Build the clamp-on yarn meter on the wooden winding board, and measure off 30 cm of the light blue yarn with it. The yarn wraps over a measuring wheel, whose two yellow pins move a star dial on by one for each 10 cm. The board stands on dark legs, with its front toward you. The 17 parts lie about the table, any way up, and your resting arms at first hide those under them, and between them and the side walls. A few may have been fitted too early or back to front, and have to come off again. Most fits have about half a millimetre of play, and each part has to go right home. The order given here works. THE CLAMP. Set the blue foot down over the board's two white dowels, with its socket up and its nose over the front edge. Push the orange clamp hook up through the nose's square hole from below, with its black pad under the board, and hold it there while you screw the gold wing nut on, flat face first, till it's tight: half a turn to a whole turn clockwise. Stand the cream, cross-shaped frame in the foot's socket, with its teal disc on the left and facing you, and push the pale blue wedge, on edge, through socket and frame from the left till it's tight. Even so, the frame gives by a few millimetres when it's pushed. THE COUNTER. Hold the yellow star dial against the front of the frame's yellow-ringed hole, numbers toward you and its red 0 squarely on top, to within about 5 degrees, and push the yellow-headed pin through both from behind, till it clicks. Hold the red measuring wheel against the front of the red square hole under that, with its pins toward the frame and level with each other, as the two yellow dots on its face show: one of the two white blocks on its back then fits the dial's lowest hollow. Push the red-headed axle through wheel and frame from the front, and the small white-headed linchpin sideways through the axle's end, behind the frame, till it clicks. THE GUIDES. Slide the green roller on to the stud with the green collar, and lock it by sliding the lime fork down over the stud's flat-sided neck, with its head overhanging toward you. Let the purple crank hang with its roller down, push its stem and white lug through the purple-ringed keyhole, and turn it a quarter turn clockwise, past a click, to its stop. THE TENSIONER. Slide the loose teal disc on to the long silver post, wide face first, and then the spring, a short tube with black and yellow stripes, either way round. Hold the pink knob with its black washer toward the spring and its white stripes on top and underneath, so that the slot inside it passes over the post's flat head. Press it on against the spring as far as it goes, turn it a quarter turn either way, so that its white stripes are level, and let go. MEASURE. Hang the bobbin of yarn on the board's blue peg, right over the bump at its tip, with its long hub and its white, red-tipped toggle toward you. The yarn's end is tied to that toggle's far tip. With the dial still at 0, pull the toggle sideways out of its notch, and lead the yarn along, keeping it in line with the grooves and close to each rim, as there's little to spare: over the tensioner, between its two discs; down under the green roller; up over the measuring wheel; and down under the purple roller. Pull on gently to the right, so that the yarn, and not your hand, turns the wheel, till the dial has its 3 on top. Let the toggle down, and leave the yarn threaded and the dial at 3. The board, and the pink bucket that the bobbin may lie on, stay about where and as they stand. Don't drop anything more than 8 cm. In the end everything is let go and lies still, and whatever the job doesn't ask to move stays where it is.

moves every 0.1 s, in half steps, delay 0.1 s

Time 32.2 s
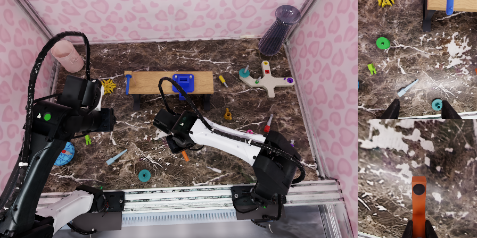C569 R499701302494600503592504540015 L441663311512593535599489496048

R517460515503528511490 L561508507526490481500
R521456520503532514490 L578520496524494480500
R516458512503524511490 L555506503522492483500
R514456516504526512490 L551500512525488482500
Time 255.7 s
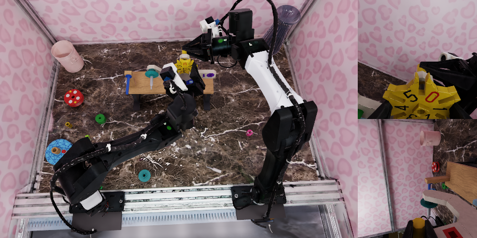C569 R501645369404525508525597499014 L501648354501501600587452500065

R493494481496492502490 L500490504
R493494481496492502490 L499490502
R493494481496492502490 L497494501
R493496481496492502490 L498496499
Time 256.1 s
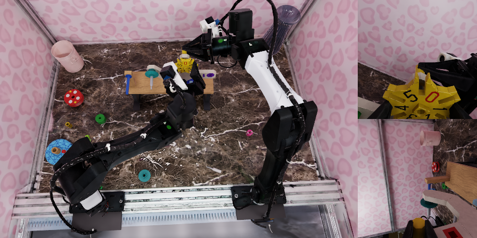C569 R501645369404525508525597499014 L501648354502501600587451499065

R493494481496492502490 L498496499
R493494481496492502490 L498496499
R493496481496492502490 L498496499
R493494481496492502490 L498496499
R493494481496492502490 L498496499
R493496481496492502490 L498496499
R493494481496492502490 L497496501
R493494481496492502490 L498496499
R493494481496492502490
R493496481496492502490
R493496481496492502490
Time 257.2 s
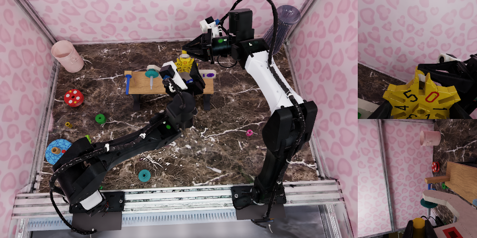C569 R501645369404525508525597499014 L501647354502501600587451499065

R493494481496492502490
R493494481496492502490 L499500506
R493496481496492502490 L498500511
R493494481496492502490 L498500515
R493496481496492502490 L499500518
R493496481496492502490 L499504521
R493496481496492502490 L497504524
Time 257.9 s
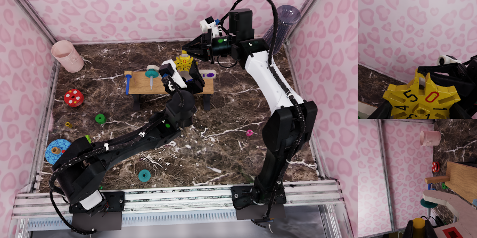C569 R501645369404525508525597499014 L501646356503501600587451498065

R493496481496492502490 L495502523
R493496481496492502490 L497502520
R493494481496492502490 L497504517502496497490
R493496481496492502490 L498504515502494497490
